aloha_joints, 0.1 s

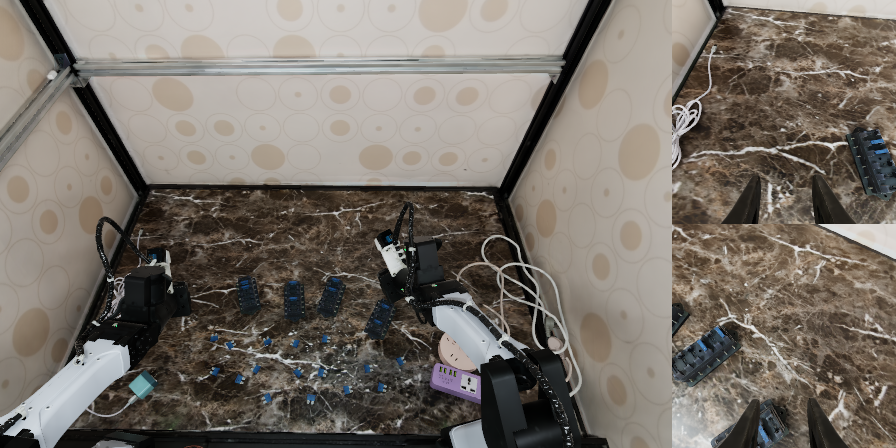R joints 12 83 48 -11 -9 -14, 378 -200 128, 64 30 -71, 47 -88 5, 36. L joints -9 69 36 -9 -13 -10, 343 285 140, 76 9 -65, 11 -99 -1, 36. Camera -100 -74 929, 62 -1 -79, -2 -100 -1
[-0.162, 1.204, 0.636, -0.159, -0.220, -0.169, 0.38, 0.206, 1.449, 0.843, -0.194, -0.162, -0.247, 0.38]

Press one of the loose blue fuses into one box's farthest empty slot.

[-0.204, 1.357, 0.850, -0.589, -0.124, -0.293, 0.36, 0.266, 1.583, 1.072, -0.491, -0.372, -0.410, 0.26]
